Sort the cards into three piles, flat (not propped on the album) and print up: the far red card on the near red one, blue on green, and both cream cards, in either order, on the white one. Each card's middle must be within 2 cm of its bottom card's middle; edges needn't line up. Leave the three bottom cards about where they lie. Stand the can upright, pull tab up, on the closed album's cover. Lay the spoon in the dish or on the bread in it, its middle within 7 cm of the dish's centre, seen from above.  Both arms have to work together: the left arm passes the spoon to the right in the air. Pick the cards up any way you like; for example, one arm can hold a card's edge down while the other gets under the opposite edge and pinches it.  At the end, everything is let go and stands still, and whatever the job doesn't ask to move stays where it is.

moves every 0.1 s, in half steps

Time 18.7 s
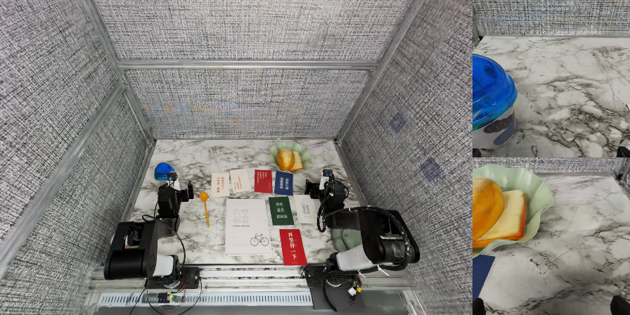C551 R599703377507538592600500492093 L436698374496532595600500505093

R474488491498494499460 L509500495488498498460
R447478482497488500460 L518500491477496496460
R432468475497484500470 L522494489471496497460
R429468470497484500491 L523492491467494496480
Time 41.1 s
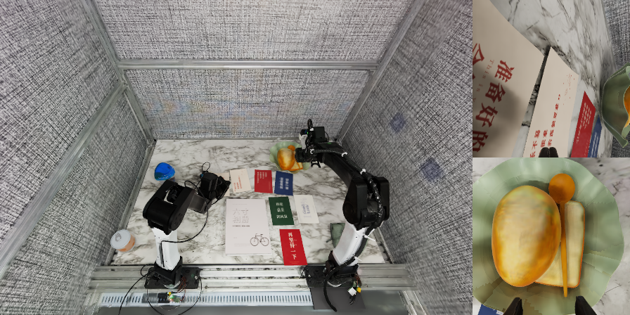C551 R580690404493583556600503509039 L493716385551550570545415528000

R436518465475504505500 L504498508
R422522469476504506500 L504498508499500502500
R442508483486506504500 L504496508
R443500487489508504500 L504496508
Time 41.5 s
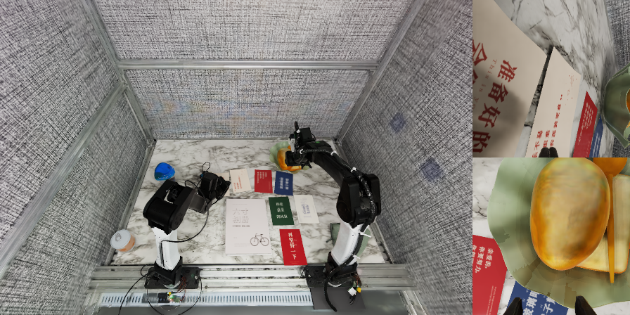C551 R567694400489588546599507511039 L493717385550551570545416529000

R444502490489508504500 L504496508499500502500
R431506492488508505500 L504498508
R447506492492506504500 L502498507
R443510487489506504500 L500502503497500503500
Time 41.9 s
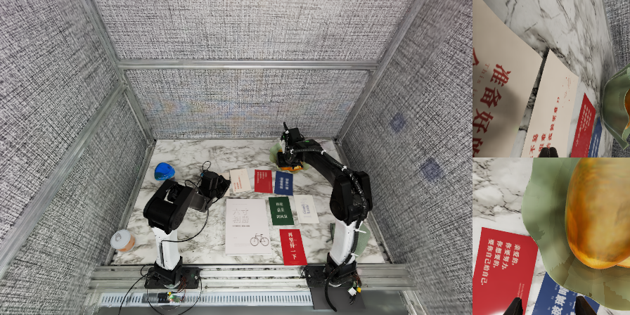C551 R557697398486590541599510511039 L493716386550551570545416529000

R442510488489508504500 L500506500
R427512491488508505500
R444508492492506504500
R442512488491506505500 L500502500499502502500
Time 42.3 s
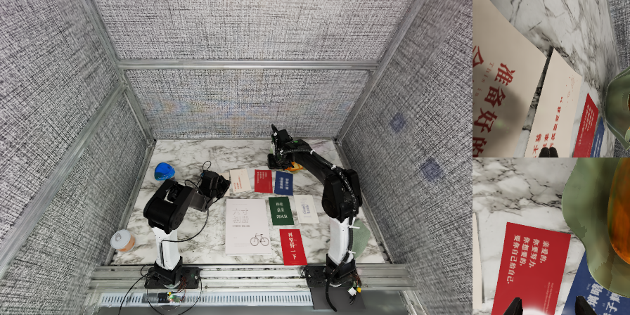C551 R546700396485592535599513510039 L493717386550552569546416530000

R442514488491506505500 L500502500497502503500
R427518491489506507500 L502504501
R442512491491506505500
R438516487489504507500
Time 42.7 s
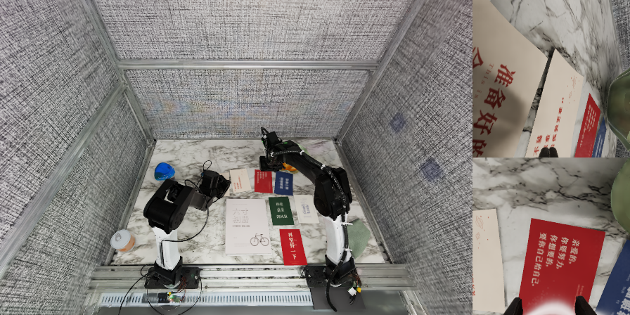C551 R537704395483593531598515509039 L494717386550554568547417531000

R438518487489506507500 L498504499497500500500
R425524490488504508500 L498504499
R444518490491504505500
R445522485488504505500
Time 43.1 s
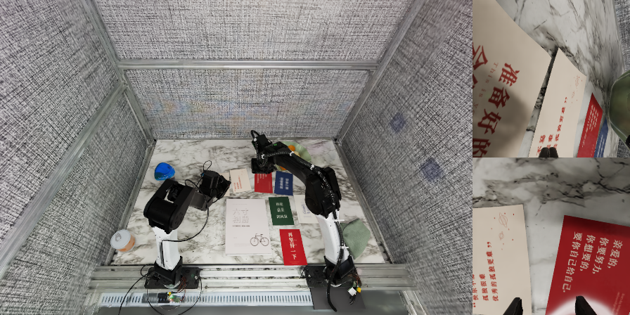C551 R528708395481594527598518508039 L493718386550554568547418531000

R452520486489504504500 L500502500497500500500
R451518493491504505500
R455520489491504505500
R462516486492504504500 L500502500
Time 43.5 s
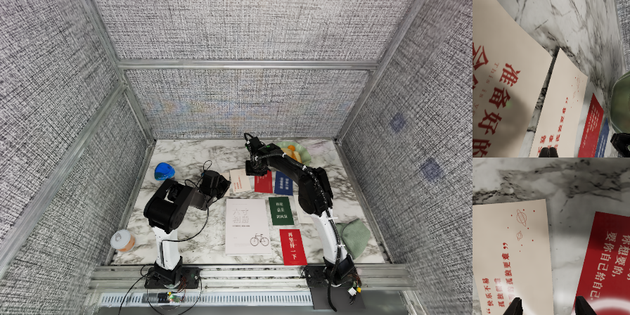C551 R520713393479595523598520507039 L493718386549555567548418532000

R476506491495504503500
R485506496
R490506499 L500502500499500502500
R492512501
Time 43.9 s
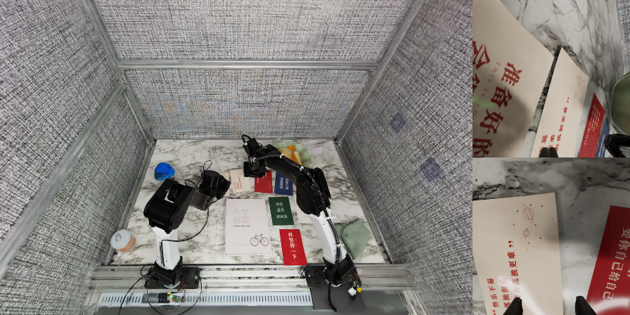C551 R518714392478595521598521506039 L493718386549555567548418532000

R490518499
R487520500 L500502500
R488522498
R490522497
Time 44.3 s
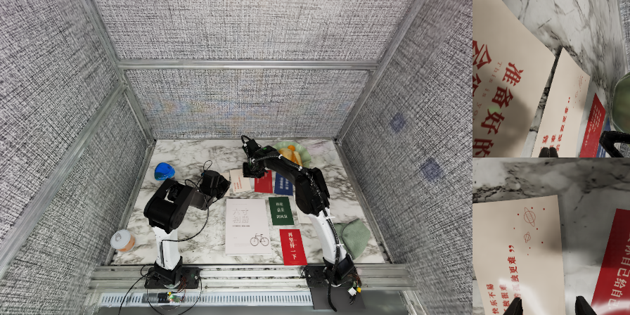C551 R517716393478595522597522505039 L493718386549556567548419533000

R493518496
R495512496
R495508496
R495508496
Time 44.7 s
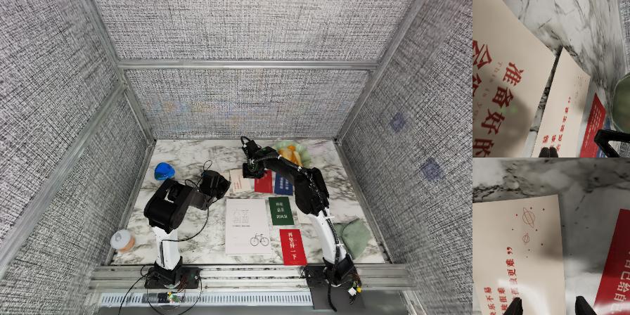C551 R517717393478595522597522505039 L493718386549556567548419533000

R495506496
R495506496
R497506497
R500506500
